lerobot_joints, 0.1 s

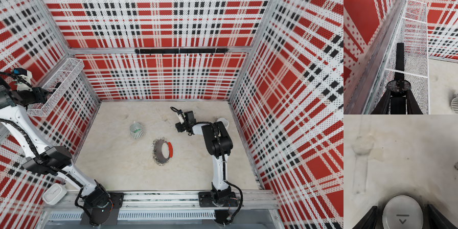R joints 17 119 68 6 -9 -9, 487 -128 13, 61 35 -72, 50 -87 0, 70. L joints 43 109 146 -72 28 18, 383 553 430, 85 14 -51, 17 -99 1, 24. Camera -127 -66 875, 64 0 -77, 0 -100 -1
{"right_j1.pos": 16.7, "right_j2.pos": 119.4, "right_j3.pos": 68.2, "right_j4.pos": 5.6, "right_j5.pos": -8.8, "right_j6.pos": -9.2, "right_grip.pos": 75, "left_j1.pos": 43.0, "left_j2.pos": 109.0, "left_j3.pos": 145.9, "left_j4.pos": -72.0, "left_j5.pos": 28.2, "left_j6.pos": 17.9, "left_grip.pos": 26}

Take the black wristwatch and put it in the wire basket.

{"right_j1.pos": 16.7, "right_j2.pos": 119.4, "right_j3.pos": 68.2, "right_j4.pos": 5.6, "right_j5.pos": -8.8, "right_j6.pos": -9.2, "right_grip.pos": 76, "left_j1.pos": 42.5, "left_j2.pos": 109.7, "left_j3.pos": 146.5, "left_j4.pos": -72.5, "left_j5.pos": 28.0, "left_j6.pos": 18.1, "left_grip.pos": 18}
